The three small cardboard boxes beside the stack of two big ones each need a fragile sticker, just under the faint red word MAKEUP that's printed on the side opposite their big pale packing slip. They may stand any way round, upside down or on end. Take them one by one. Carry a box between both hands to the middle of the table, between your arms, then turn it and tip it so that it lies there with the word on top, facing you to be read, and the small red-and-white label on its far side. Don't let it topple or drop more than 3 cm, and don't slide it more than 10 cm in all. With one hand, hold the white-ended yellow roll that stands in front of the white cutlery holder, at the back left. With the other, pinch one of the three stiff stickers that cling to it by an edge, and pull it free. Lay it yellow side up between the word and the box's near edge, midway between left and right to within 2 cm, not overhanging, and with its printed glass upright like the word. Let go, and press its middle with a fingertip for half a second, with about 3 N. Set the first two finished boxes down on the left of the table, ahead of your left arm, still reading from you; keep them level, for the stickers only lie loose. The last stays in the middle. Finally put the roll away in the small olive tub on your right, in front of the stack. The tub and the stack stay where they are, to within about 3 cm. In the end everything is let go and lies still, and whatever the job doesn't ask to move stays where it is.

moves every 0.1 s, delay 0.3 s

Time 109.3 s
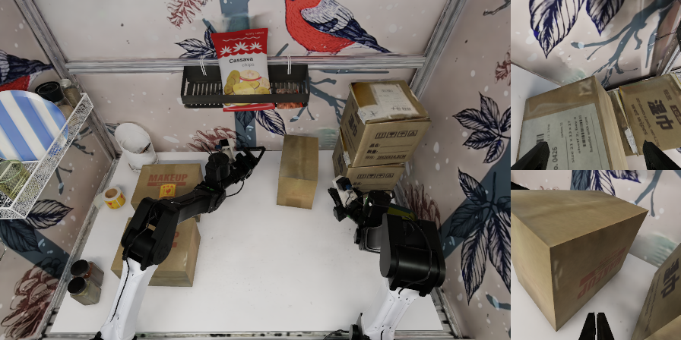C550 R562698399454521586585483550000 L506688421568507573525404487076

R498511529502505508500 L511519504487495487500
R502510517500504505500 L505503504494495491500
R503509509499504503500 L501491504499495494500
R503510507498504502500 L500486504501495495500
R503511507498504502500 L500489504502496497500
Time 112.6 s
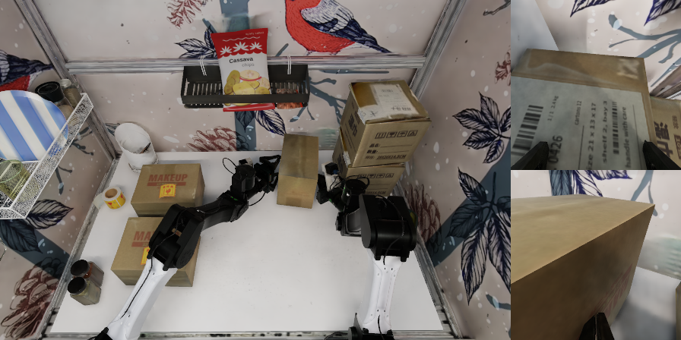C550 R552701413454517587588496547000 L519696420563509577500401512076

R451488429495459500500 L519477415503503495500
R452487425495458500500 L517476415504502494500
R453483424496458501500 L516475416504501494500
R455482423496458503500 L515475418504501493500
R456482424496459504500 L515478423504501493500
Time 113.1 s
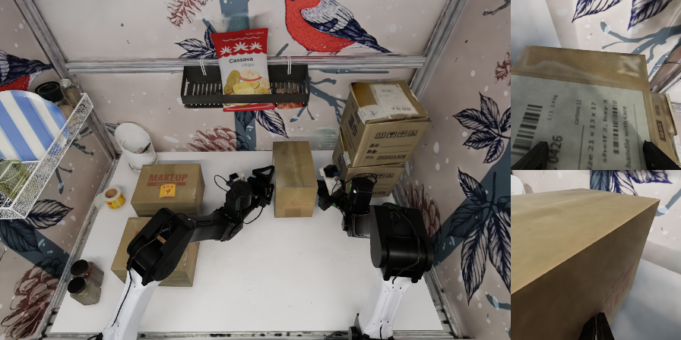C550 R546697398436525573575499566000 L512692398552510585498401513076

R456485424495460506500 L514482427503501494500
R457485426495462507500 L513484434503502494500
R458482428495463509500 L512483439503502494500
R460478431496465510500 L511481444503502493500
R461476431495466511500 L511481447503501493500
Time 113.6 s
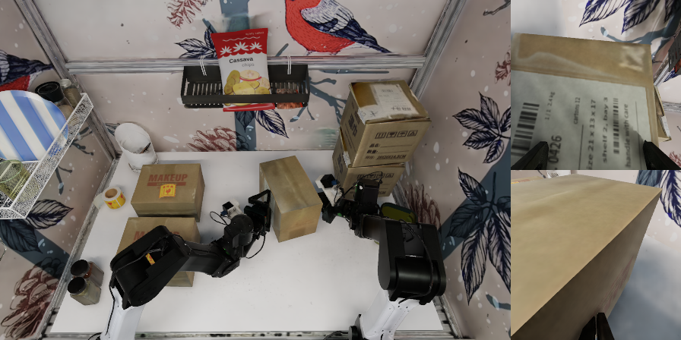C550 R542698383423536554557500582000 L509692374541510591496401512076

R461476431494468512500 L510482449503500493500
R461476431492469512500 L508484452502499493500
R462478429491470512500 L506486453502498493500
R463478429490471511500 L505487455501498493500
R464480435490472511500 L510487454502500492500
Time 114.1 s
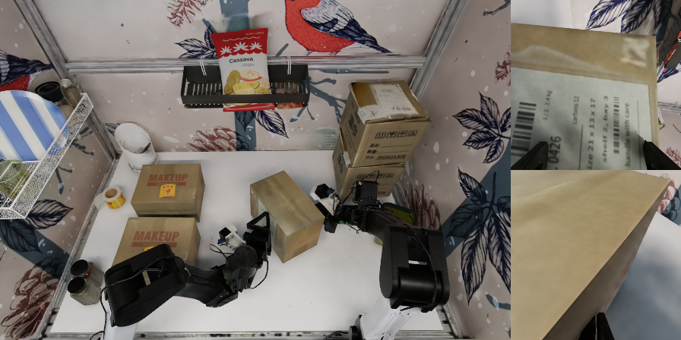C550 R538698371417543534538499593000 L508693356532508594494401511076

R465481442491474510500 L514487454502501491500
R468497446488479511500 L515503464501504494500
R471514447484484512500 L516521473500507497500
R477520452482489511500 L514527485499508499500
R479518456483491510500 L512525492499507500500
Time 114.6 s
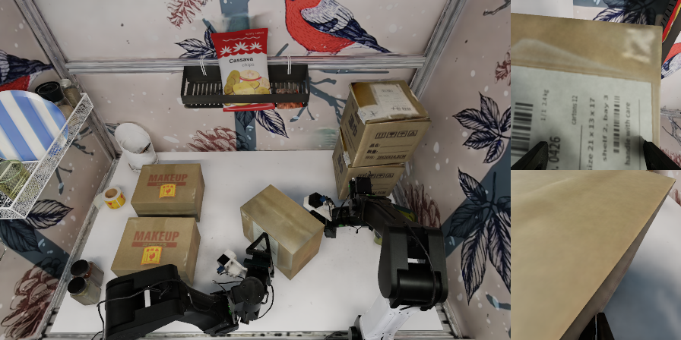C550 R533696362414548515514494599000 L508692340522505597489401508076

R483508465486494509500 L506517495499505501500
R488505472488495506500 L501516496499503503500
R493502476489496505500 L496514495499502504500
R497499480491497504500 L491512494499500505500
R503497485490497504500 L486511490498501505500
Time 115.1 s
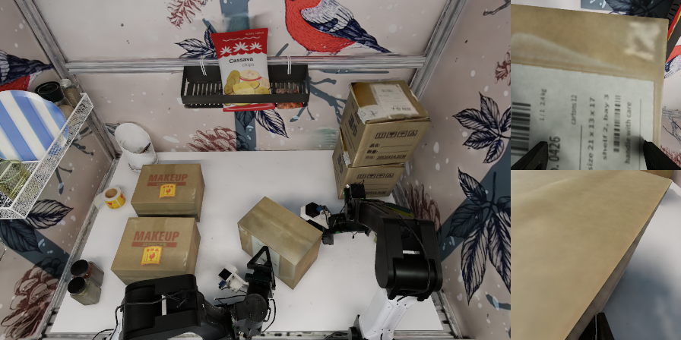C550 R532704360413548512510494599000 L508699336521505598488401507076

R509495492490498504500 L482510486498501504500
R515495499490499504500 L479513481498502510500
R519495503490501504500 L479512479498503513500
R521494494486504503500 L478502483499506520460
R522493483483505502500 L477496487499508528460
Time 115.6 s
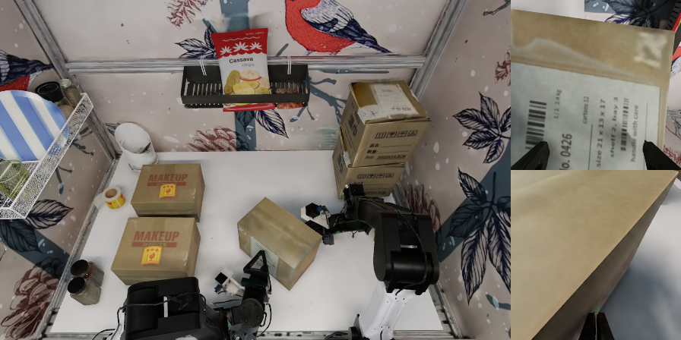C550 R534705361413548508507496600000 L504703333522507597492401509076

R526491473478507501500 L476485494498511533460
R528489470476508501500 L478480497497515536463
R532487467474510501500 L478483503495519538472
R533485464472511501500 L478491506494521540493
R531483460471511502540 L480499511493524541500
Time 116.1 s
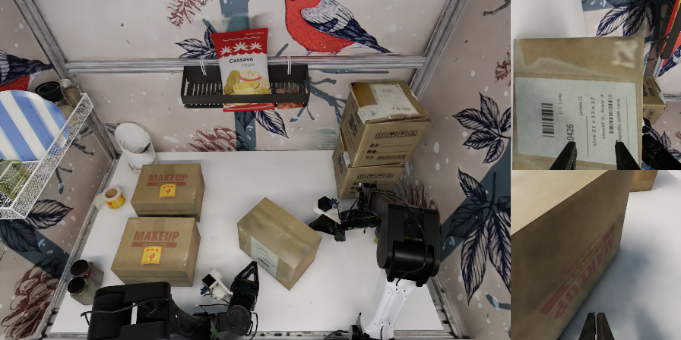C550 R545705362414550509515508599000 L498694328530511595510401509007

R527480458472511502540 L482504512491527541500
R517480453473512504540 L484502519490528539500
R510479450473513506537 L485498523490529536500
R497481445473514509530 L485504525488531534500
R488485444472515511512 L485512524485533533500
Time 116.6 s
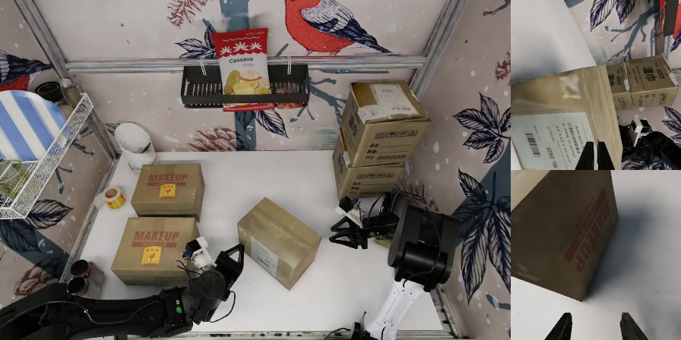C550 R560704354417555510531531590046 L489680338542525587541409507000

R480490448472515513500 L487521525481536530500
R477491453472515514500 L490528526478537528500
R474494460472515514500 L498541525474540523500
R472496466472516515500 L505546521472541517500
R471496474474515516500 L517551514471542507500
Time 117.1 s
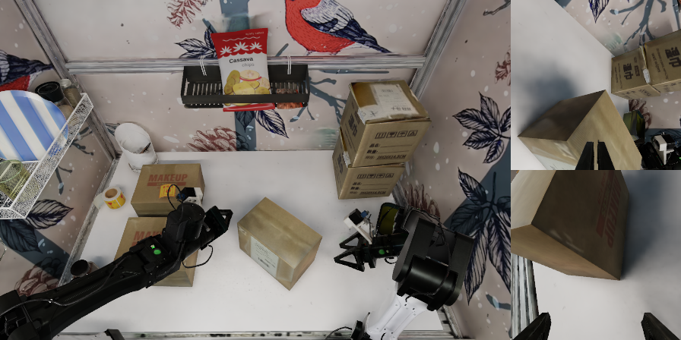C550 R559704337415552510542555572075 L481672360551548572568426501000

R470497481475513516500 L525552508471542500500
R471494488477511516500 L533557502472539492500
R472493492479509517500 L537560499472536487500
R475492494480508516500 L532556493476529487500
R477492494481506516500 L526548492479523487500
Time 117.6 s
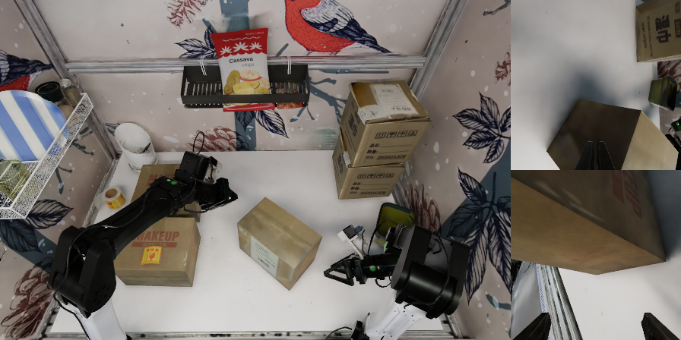C550 R550708328411545507543577547075 L487689379566569530574433491000

R483489494486505513500 L513526486485515491500
R489488495489505510500 L505507486491509493500
R492487494492505508500 L499497485493505495500
R493487493493504507500 L498495488495504496500
R493487493493503507500 L497496489495503497500
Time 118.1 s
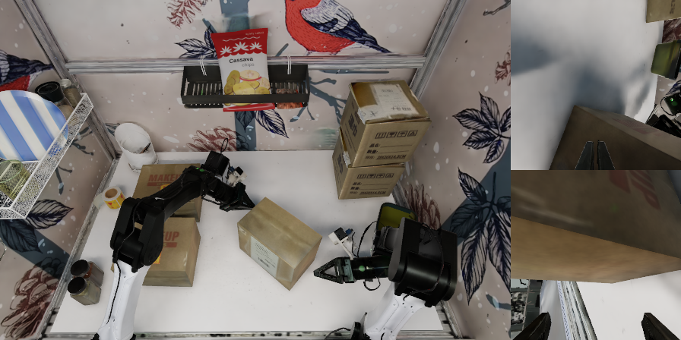C550 R544709328407537505536586535075 L497707382577564499563423488000

R493487493493503507500 L496497490495502498500
R494488492493503506500 L496498491495502499500
R495490493494502505500 L497498493497501500500
R497492495496501503500 L499498495
R498494497 L500498498
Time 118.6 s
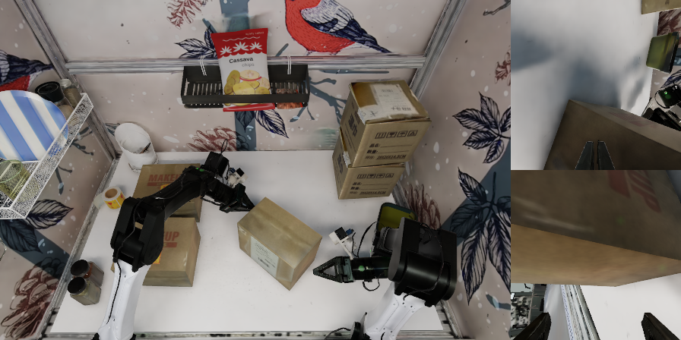C550 R543708327406534506534589532075 L497707380579561495561421489000

R499496498 L500498499
L501498500
L501498500
L501498500
hold
